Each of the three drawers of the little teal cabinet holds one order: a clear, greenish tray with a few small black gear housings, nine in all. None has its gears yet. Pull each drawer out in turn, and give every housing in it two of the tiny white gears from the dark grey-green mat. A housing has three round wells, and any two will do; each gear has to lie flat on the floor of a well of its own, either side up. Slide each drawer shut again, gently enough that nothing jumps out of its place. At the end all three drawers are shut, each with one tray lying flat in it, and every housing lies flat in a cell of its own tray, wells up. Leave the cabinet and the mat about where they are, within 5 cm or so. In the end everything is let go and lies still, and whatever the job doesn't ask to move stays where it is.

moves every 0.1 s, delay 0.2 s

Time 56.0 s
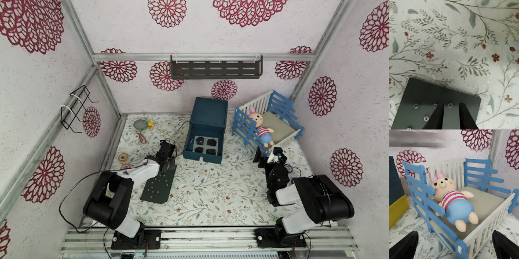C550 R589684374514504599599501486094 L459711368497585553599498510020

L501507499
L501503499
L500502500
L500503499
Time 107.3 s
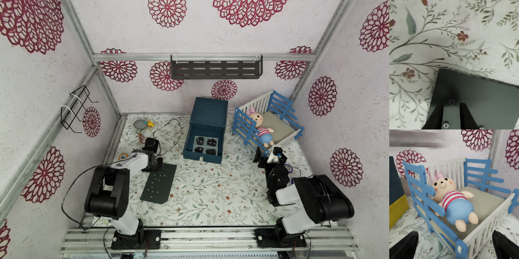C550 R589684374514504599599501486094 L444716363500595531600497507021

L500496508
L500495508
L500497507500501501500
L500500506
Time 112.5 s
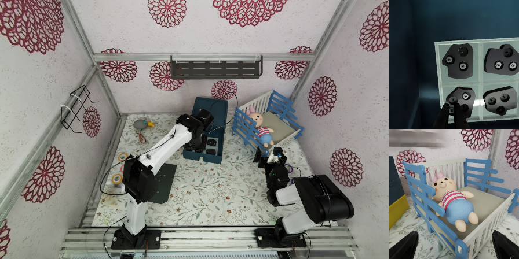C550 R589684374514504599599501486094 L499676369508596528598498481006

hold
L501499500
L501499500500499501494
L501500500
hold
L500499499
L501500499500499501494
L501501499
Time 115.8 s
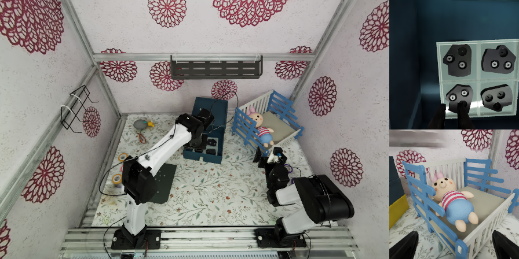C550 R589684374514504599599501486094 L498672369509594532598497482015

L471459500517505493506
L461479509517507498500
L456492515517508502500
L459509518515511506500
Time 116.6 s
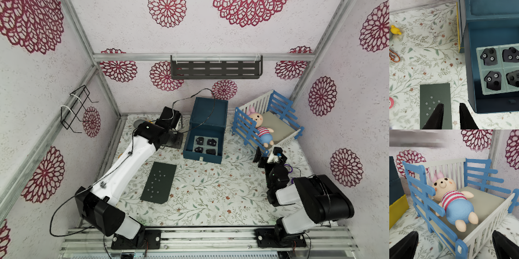C550 R589684374514504599599501486094 L472661368513583554596502473020

L479559505501523510500
L483561498499526508500
L488560494499528506500
L493554491499529503500
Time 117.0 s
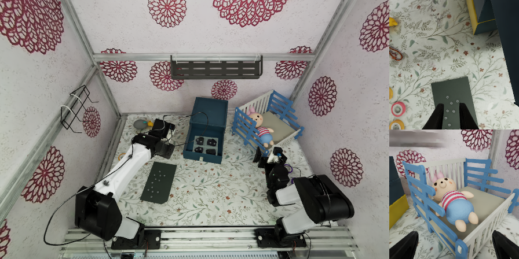C550 R589684374514504599599501486094 L462680366509588546591511460020

L496550489499530500500
L501539490500531497500
L504533491501532495500
L509526493501529494500
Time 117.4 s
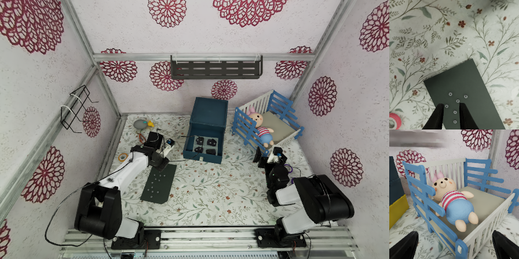C550 R589684374514504599599501486094 L455699360513592536579512439020

L512523493501526494500
L512524493498519495500
L510527493494513496500
L507528493493508496500
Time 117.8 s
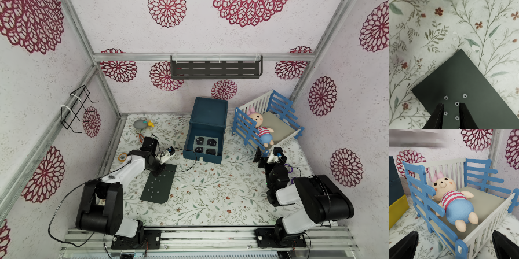C550 R589684374514504599599501486094 L455707358523592530563510423020

L505525492493505497500
L505516495496504496500
L505511496497503496500
L505509496498502496500
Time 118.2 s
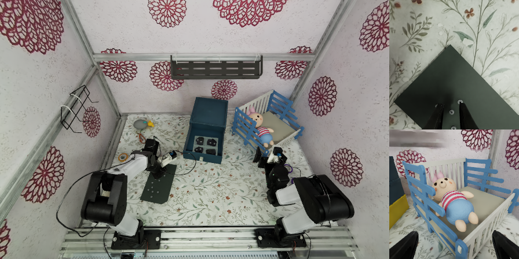C550 R589684374514504599599501486094 L456713356525594522558504418020

L504508496498502496500
L504508496498502496500
L504509496498502496500
L504509496498502496500
L504509496498502496500
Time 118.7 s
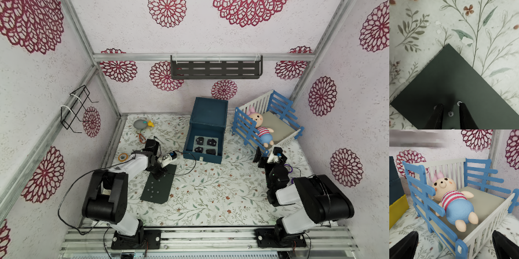C550 R589684374514504599599501486094 L456714356525595521557503418020

L504509496498502496500
L504509495498502496500
L504511494497502496500
L504513494496502497500
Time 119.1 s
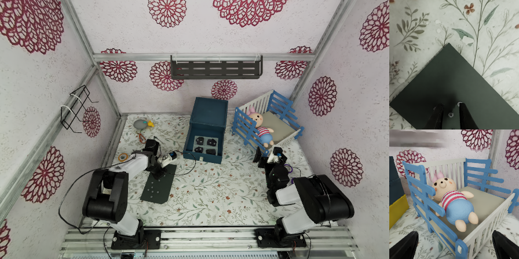C550 R589684374514504599599501486094 L456715356525595521557503418020

L504513493496502497500
L504512493496502497500
L504509495497502496500
L504509495498502496500
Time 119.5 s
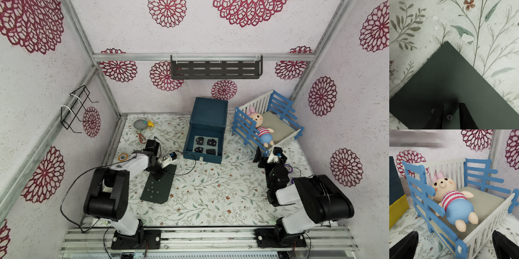C550 R589684374514504599599501486094 L456716355524595519557502418020

L504508495498502496500
L504507495498502496500
L504507495498502496500
L504507495498502496500
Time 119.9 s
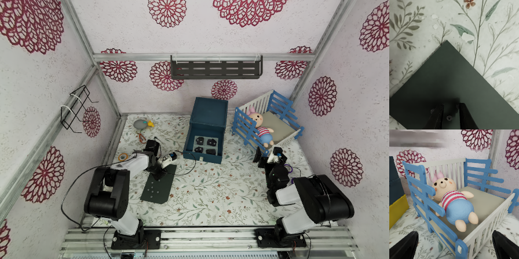C550 R589684374514504599599501486094 L456717355524595519557501418020

L504506495498502497500
L503504497
L502503497
L501503497
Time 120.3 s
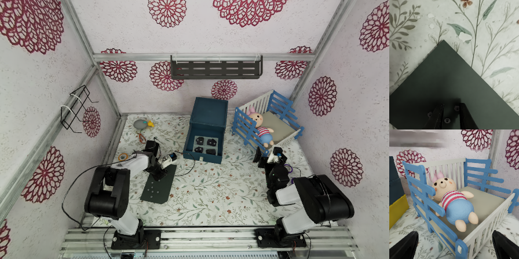C550 R589684374514504599599501486094 L456718355527595518557499418020

L501503497
L501503497
L500503497
L499503498
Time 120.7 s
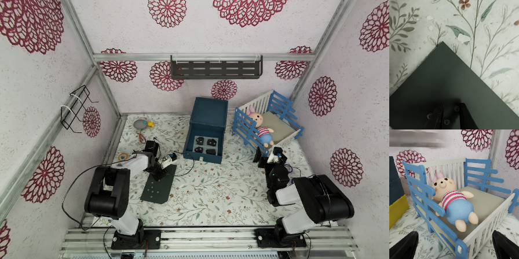C550 R589684374514504599599501486094 L457718355528594518556499417020

L499502498
L499502498
L499502498
L499502498
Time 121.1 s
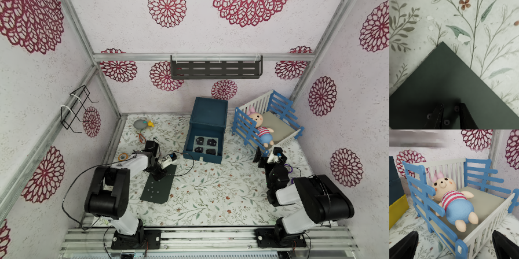C550 R589684374514504599599501486094 L457718355528594518556498417020

L499502498
L499502498
L499502498
L501499496500500501500
L503496494501500501500
L503494494502500500500
L503491493503500500500
L503491495
L502492497
L501491500
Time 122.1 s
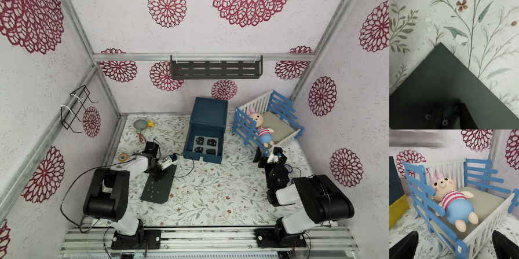C550 R589684374514504599599501486094 L457718354529594519555500417020

L501489504503499500500
L501489504503499500500
L501489504503499500500
L501489504503499500500
L500490505503499500500
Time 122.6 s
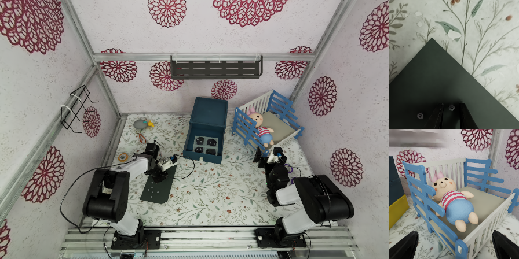C550 R589684374514504599599501486094 L457718352529594517555499417020

L500493505
L500496505
L500497505
L500497505
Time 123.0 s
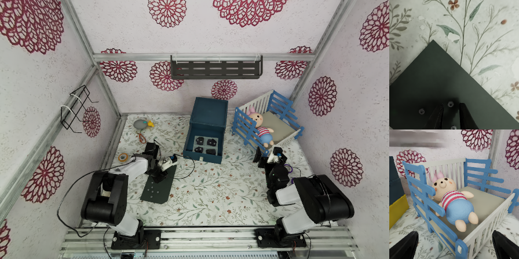C550 R589684374514504599599501486094 L458716352529594519556499417020

L500498503
hold
hold
hold
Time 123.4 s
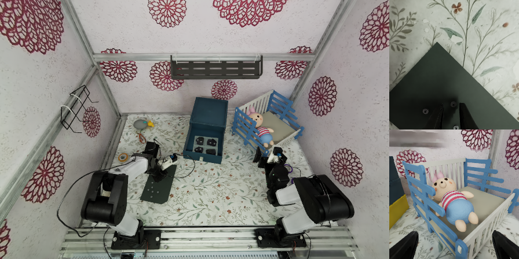C550 R589684374514504599599501486094 L458716353528594520556500417020

L501502501
L502505500499500500500
L502507500498500501500
L502509499497500501500
L501510499497500501500
L500510499497500500500
L500508499
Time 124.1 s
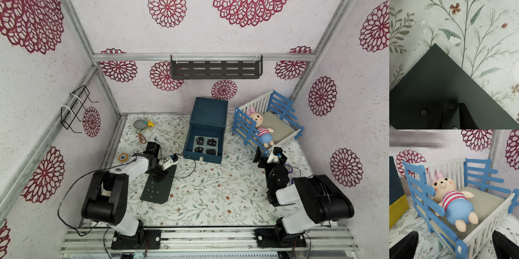C550 R589684374514504599599501486094 L458716353528594519556500417020

L500507500
L500506500
L500506500
L500506500
L500504500
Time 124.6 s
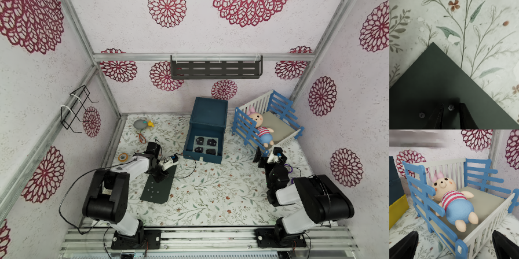C550 R589684374514504599599501486094 L458717352528594518556499417020

L500502501
hold
hold
hold
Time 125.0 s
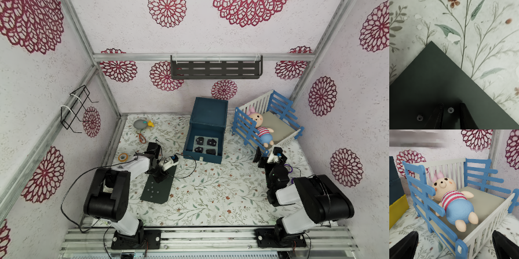C550 R589684374514504599599501486094 L458718352528595517556499417020

hold
L500500499500500500479
L500499499500500500480
L500499499499500500494
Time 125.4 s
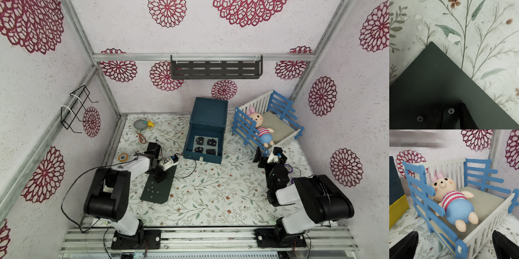C550 R589684374514504599599501486094 L458718353528595517556499417013

L500499499500500500495
L500494501502500500495
L501488503504500499495
L501477506508500498495
L501467509512500498495
L500463515511497498495
L499465518508494498495
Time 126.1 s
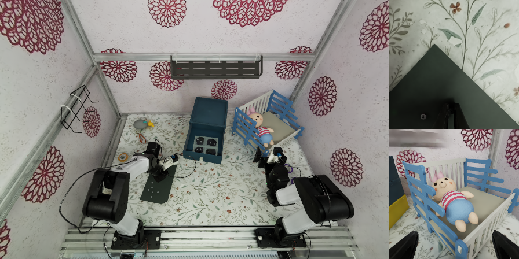C550 R589684374514504599599501486094 L459716354528594521556501417006

L498463524505491499495
L497460527503489500495
L499451530503489500495
L501449530502490501495
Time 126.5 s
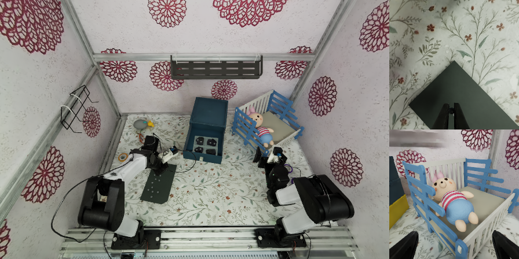C550 R589684374514504599599501486094 L460704361530590531559508419006

L506450523500494502495
L510451518499498503494
L518453509499503503494
L521454504499506503495
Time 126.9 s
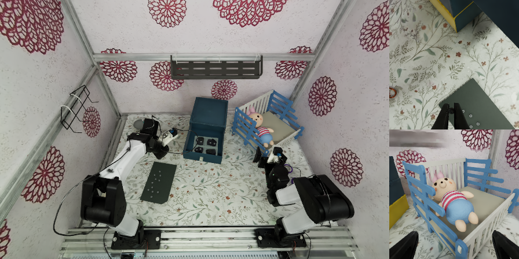C550 R589684374514504599599501486094 L462684374529586541564514425006

L524457498499509504495
L526459495499512504495
L529463490499515505494
L531465486499516505495
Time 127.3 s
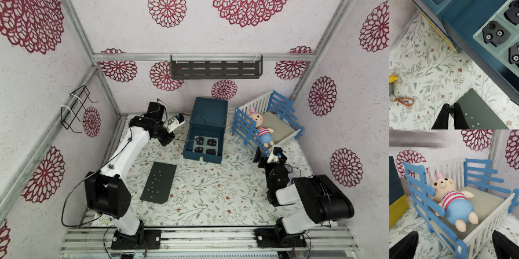C550 R589684374514504599599501486094 L471666379533584543559517421006

L536472480498519505495
L539478477497521505494
L544492473495524506495
L548504471493526507494
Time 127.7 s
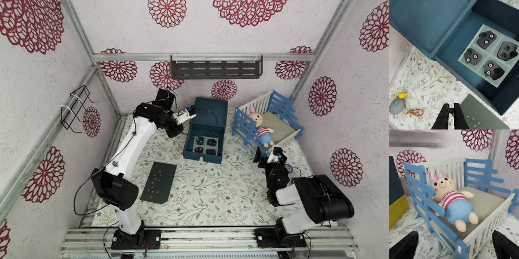C550 R589684374514504599599501486094 L483651378539583540544522413006

L551523468490528508495
L553536468489529509494
L543546474488524510495
L535548481488519510495
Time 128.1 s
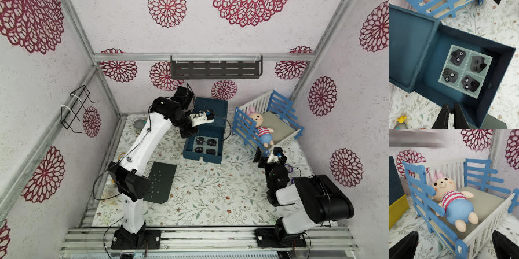C550 R589684374514504599599501486094 L501651371544586525518519404006

L519546491489512509495
L509543498490506508495
L502534500492503506495
L501527499493502505495
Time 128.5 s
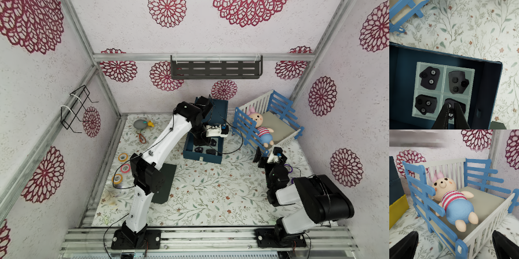C550 R589684374514504599599501486094 L513666367539592506498507400006

L500518498495502504494
L499512497496502503495
L499507497498502502495
L499504497
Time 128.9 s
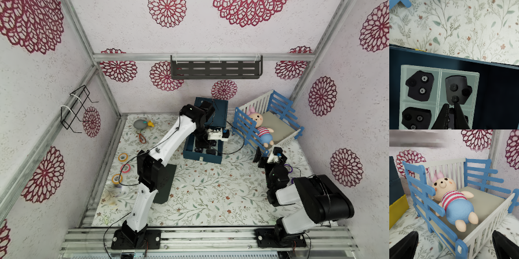C550 R589684374514504599599501486094 L514674368535594500497502400006

L499504497
L499504497
L500505496
L500505496
L500506496498501502494
L500505497
L501507497498501502495
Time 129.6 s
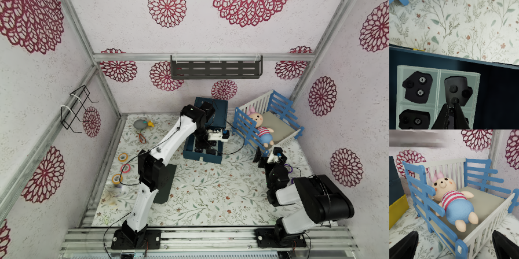C550 R589684374514504599599501486094 L514675367534594500497501400006

L501510497497501502495
L501510497497501502495
L501510497497501502495
L500508497498501502495
L500506497
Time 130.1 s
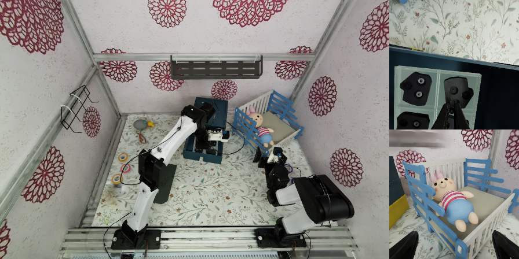C550 R589684374514504599599501486094 L514676368533594499497500400006

L500506497
L500506497
L500506497
L500506497
L500505497
L499504498
L499503498
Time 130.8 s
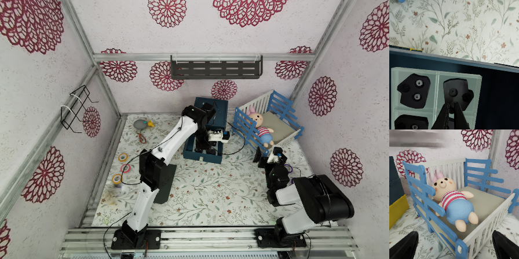C550 R589684374514504599599501486094 L514677367533594498496499400006

L498502499
L498501499
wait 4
L499499500
L500498498
L499498499
L500498499
L500497499
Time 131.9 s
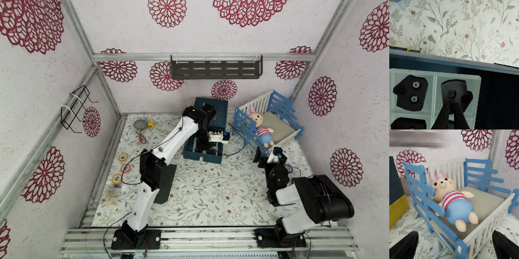C550 R589684374514504599599501486094 L514678367532595497496498400006

L500497500
L500497500
L500497500
L500497500
L500497500
L500497500
L500497500
L500497500
L500497500
L500497500
L500498500501500499514
L500499500501500499509
L500499500500500499506
L500498501
L499492500502500498500
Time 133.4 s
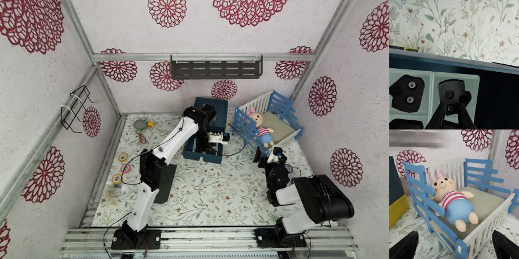C550 R589684374514504599599501486094 L514679366531595496495497400015

L499485500503500497500
L497471498506500495500
L496457497509500492500
L487442498514497490500
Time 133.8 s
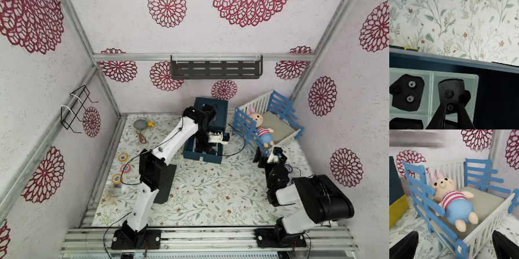C550 R589684374514504599599501486094 L514678366532595496495498400014

L480434500516495489500
L466442507516487491507
L455453518516480492507
L442475526513472495500
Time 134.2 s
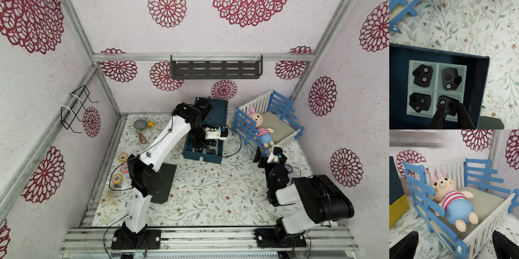C550 R589684374514504599599501486094 L509659363541591511498513401017

L438485531512468495500
L441498532511466495500
L444504532510466495500
L452517528508468495500
